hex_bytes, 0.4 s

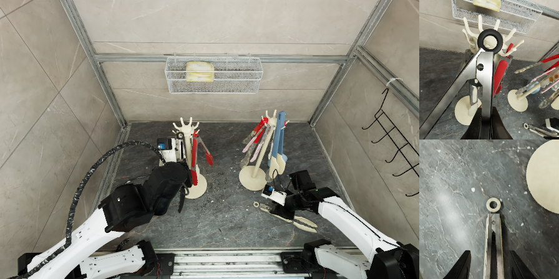R 280 817 311, -42 89 19, 42 0 91, 45. L -79 519 338, 19 42 89, 96 -25 -9, 10. Camera 886, 1 77 64, 100 -1 0

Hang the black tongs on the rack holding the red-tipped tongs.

80080080080080080084178D7D589E8297E5804FFF
